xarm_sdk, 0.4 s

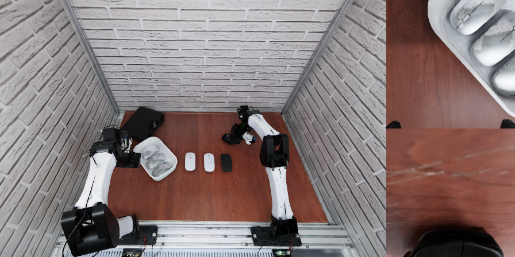R 511 -182 17, 8 32 -94, -96 29 2, 61. L 271 351 152, 33 0 -94, 0 -100 0, 87. Camera -118 60 881, 63 -1 -77, 0 -100 1
right.set_servo_cartesian([511.4, -181.7, 16.6, 179.0, 19.2, -107.0])
right.set_gripper_position(566)
left.set_servo_cartesian([271.3, 351.2, 151.8, 179.8, -19.1, 0.0])
left.set_gripper_position(800)

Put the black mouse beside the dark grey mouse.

right.set_servo_cartesian([510.6, -182.2, 40.9, 180.6, 19.5, -103.3])
right.set_gripper_position(502)
left.set_servo_cartesian([271.4, 351.1, 151.9, 179.8, -19.2, 0.0])
left.set_gripper_position(801)
